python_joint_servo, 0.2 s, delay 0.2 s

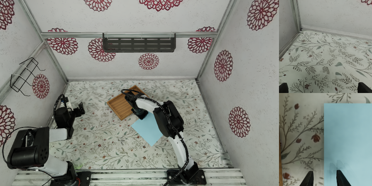R joints 36 129 97 -55 13 82, 381 -76 16, 21 -16 -97, -71 -70 -4, 33. L joints 8 89 24 47 -2 -6, 399 363 121, 94 15 -29, 18 -98 9, 92. Camera -134 -55 875, 64 -1 -77, -1 -100 0
right.servo_j([0.634, 2.257, 1.700, -0.965, 0.235, 1.429])
right.gripper.move(0.033)
left.servo_j([0.140, 1.551, 0.426, 0.815, -0.027, -0.098])
left.gripper.move(0.092)

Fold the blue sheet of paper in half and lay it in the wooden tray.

right.servo_j([0.639, 2.284, 1.664, -0.941, 0.240, 1.440])
right.gripper.move(0.034)
